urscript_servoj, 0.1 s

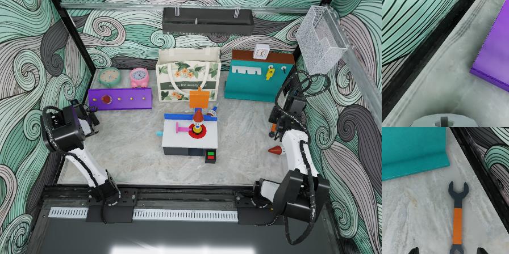R joints -14 66 44 -20 5 3, 325 -404 185, 72 -27 -64, -34 -94 1, 47. L joints 27 107 40 26 -3 -3, 380 513 25, 65 40 -65, 53 -85 0, 44. Camera -194 -12 931, 51 0 -86, 1 -100 1
servoj([-0.2455, 1.1459, 0.7720, -0.3412, 0.0833, 0.0472]) # right
rq_move(130) # right
servoj([0.4784, 1.8730, 0.7041, 0.4598, -0.0546, -0.0498]) # left
rq_move(138) # left

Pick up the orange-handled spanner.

servoj([-0.2960, 1.1592, 0.8518, -0.5675, 0.0882, 0.0847]) # right
rq_move(255) # left
